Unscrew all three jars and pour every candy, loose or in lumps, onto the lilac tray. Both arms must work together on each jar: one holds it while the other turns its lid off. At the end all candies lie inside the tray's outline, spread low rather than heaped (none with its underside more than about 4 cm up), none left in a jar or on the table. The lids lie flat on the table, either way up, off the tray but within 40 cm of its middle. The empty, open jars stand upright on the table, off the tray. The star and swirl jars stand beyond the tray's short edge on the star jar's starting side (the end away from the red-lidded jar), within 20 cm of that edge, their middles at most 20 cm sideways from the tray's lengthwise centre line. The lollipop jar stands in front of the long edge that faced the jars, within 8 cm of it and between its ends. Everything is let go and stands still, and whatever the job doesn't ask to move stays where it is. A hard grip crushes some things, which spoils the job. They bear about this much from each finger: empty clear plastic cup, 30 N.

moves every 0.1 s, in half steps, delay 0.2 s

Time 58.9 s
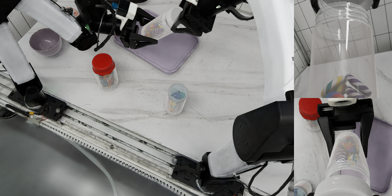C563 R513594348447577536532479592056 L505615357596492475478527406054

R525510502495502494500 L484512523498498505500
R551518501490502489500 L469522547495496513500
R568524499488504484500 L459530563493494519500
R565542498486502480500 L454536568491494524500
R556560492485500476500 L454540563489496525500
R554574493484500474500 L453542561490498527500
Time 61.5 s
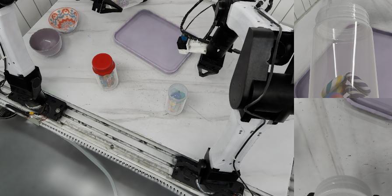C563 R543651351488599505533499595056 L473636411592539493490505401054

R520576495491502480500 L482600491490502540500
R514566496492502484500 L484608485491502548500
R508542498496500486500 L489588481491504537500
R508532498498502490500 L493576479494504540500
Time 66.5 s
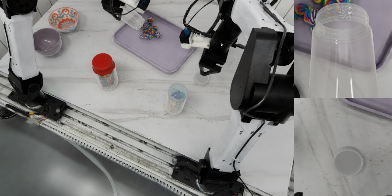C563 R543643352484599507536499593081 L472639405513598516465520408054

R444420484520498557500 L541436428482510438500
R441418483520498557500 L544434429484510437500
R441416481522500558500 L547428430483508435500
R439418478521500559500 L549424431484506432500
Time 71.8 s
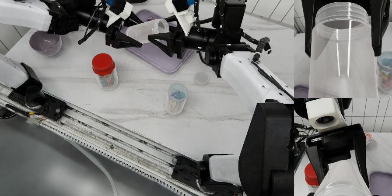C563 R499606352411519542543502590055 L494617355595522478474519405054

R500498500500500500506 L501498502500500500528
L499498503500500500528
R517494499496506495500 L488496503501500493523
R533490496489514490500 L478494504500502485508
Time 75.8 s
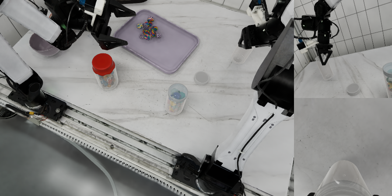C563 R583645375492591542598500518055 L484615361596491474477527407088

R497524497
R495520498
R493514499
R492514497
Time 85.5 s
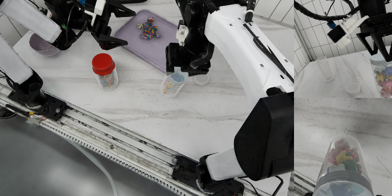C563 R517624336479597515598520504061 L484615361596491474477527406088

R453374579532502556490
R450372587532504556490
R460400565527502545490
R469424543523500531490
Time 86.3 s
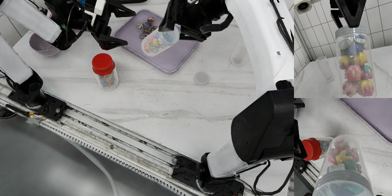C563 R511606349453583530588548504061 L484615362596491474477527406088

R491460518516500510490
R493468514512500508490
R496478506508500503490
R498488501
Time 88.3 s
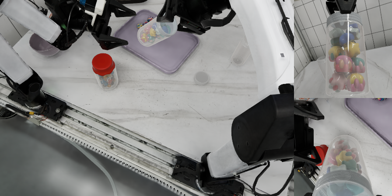C563 R509600352448578535585553507061 L486615361596491474478527406088

L575512496496494502500
L561510498498494501500
L553508500
L546506499
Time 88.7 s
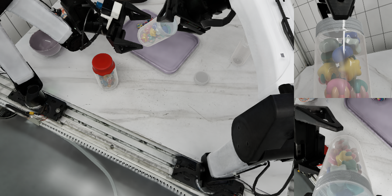C563 R509600352449578536585552507061 L497615357596490473476527407088

L537504498
L524506500499498503492
L514508502499500503492
L513506500501500502484
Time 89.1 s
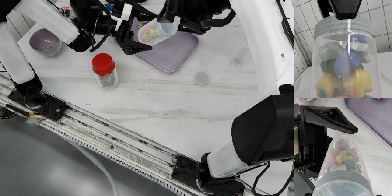C563 R509600352449578535585552507061 L502615357596490475478527406087

L513504499501502502484
L510506498501502502484
L509504500500500500484
R495500498 L505502502500500500484
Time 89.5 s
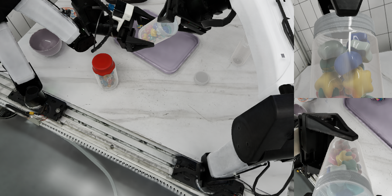C563 R510600352449578536585552507061 L503616357596491475478527406065

R494500496 L503500501500500500484
R494500496 L501500502500500500492
R494500496 L500500500500500500492
R494500496523464487490 L500500500500500500492
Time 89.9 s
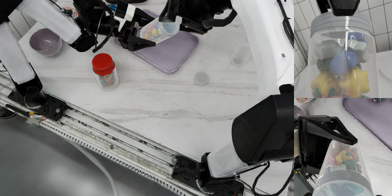C563 R510600352450579537586551507061 L504616357596491474477527406061

R494500496546430470490
R495500498566400456490
R497502497577384447490
R497502497581376442490
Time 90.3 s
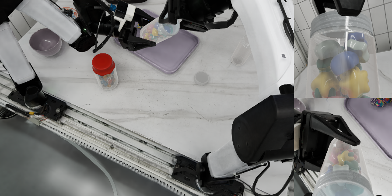C563 R510600352450578537586543526061 L504616357596491474478527406061

R497502497583374442490
R497502497583374442490
R497502499585374441490
R497502499585374441490
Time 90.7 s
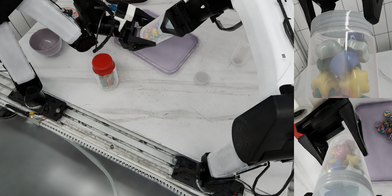C563 R510600352449578537561502580061 L504616357596491475478527406061

R496502500585372441490
R501496497562408458490
R505490496538442473490
R508486494521470488490
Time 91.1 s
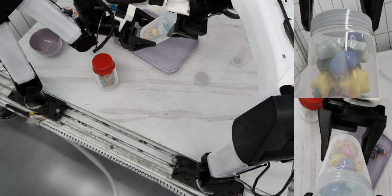C563 R510600351448578536501459591061 L504616357596491475478527406061

R507482492511484495490
R507484492504490498490
R507482492501494502490
R511492490
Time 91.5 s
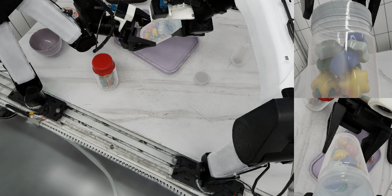C563 R510598350448577536482448583061 L504616357596492475478527406061

R515504489492500497490 L499494498
R510510489492500497490 L499494498
R509512491492502497490 L499494498
R508516494490502498490 L499494498
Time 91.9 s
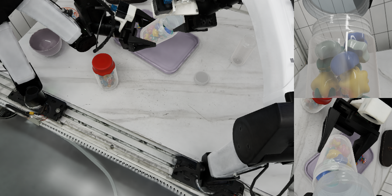C563 R511594350446575538480445581061 L504617357596492475477526406061

R509518496490502498490 L500494500
R509518496490502498490 L498494501
R510518498492502497490 L500494500
R508516498492502497490 L499496498
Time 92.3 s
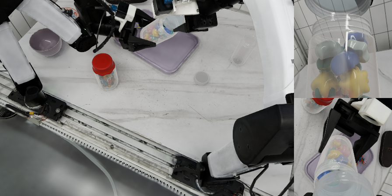C563 R511593349446575537480445581061 L504617357596492475477526406061

R504514500492502497490
R503514501495502498490
R502512504
R503510505
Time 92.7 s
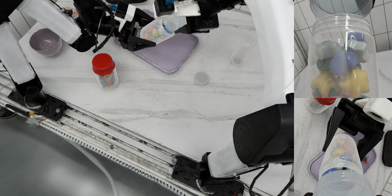C563 R512594348446576536480447582061 L504616357596491474477527406061

R503510505
R503508505
R503506503
hold
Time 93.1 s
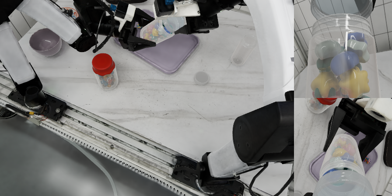C563 R512595349446576535480448583061 L504616357596491474477527406061

hold
hold
hold
hold
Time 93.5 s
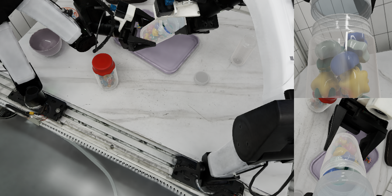C563 R512595349447577535480448583061 L504616357596491474477527406061

hold
hold
hold
hold
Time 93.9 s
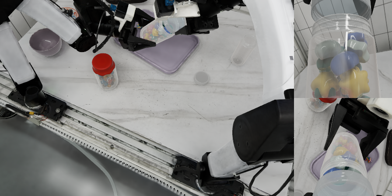C563 R512596349447577535480448583061 L504616357596491474477527406061

R496518486495502494490 L487514524501498506490
R494538474487506486490 L472526548499496512490
R494550463484508481490 L461538564499496518490
R490558465486508480490 L458544570499496521490
R491564471488508479490 L459546563499500522490
R493572479487510477490 L461542562501502522490
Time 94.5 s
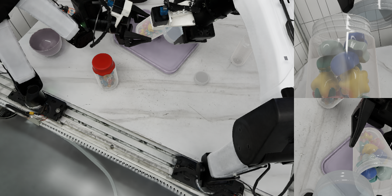C563 R512603346453583530479457588061 L500619365598496478480524405061

R496554491492508482490 L471530547503504516490
R495554494493510481490 L471532547503504516490
R496560495492510482490 L467538548502504519490
R491578491488510479490 L462542560501502522490
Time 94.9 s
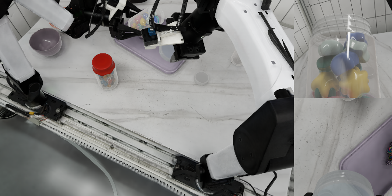C563 R510615341463590523479467592061 L493625375598505482481522404061

R493560494490508483490 L469538547499504518490
R492566497489508481490 L468544539496506520490
R492574497486508480490 L466548536493506519490
R491588491484508479490 L460548547494504520490
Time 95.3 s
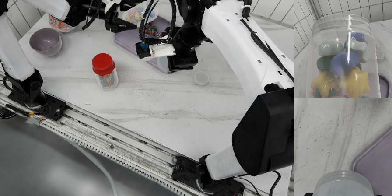C563 R510626339472594519480475595061 L488628386598513485482522404061

R494572492487506482490 L468538535494506516490
R495570494489508481490 L466538531494506516490
R493570494489506481490 L463540530492508517490
R490586492485506478490 L458544542491506518490
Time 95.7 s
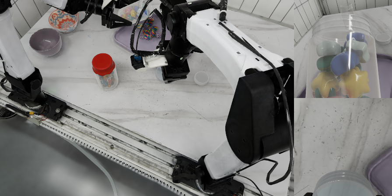C563 R509639338483598511482486597061 L483634395597523488483521404061

R494572492487506482490 L463536530491506513490
R497570495490504483490 L463542526491506518490
R497570497491504485490 L462548527492506521490
R497578495491502485490 L459550541494504525490
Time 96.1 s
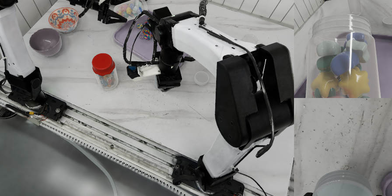C563 R507651337491600505484494599061 L478640404594531489482519403061

R497580493489500485490 L461560529497502537490
R497570495492498488490 L468570508499502545490
R497552499497498493490 L480572490501504550490
R497540499 L485572483503504554490
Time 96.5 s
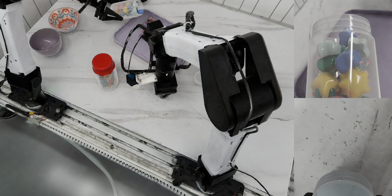C563 R507662336497600500486499599061 L473646412590544491481519404061

R497524497 L495558480507506554490
R497514497 L498544481511504552490
R497508493498496496528 L495522485515504551490
R498508492497496497528 L493502490519502546490
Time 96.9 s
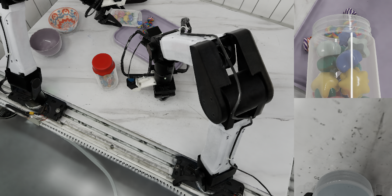C563 R507667337499600501486499599061 L472655412575566495476520405061

R498506492497496497518 L492480493521504541490
R499504489496496495500 L491464495523504536490
R499474489496496495500 L490458498521506532490
R500442491497496497500 L489460496520506533490
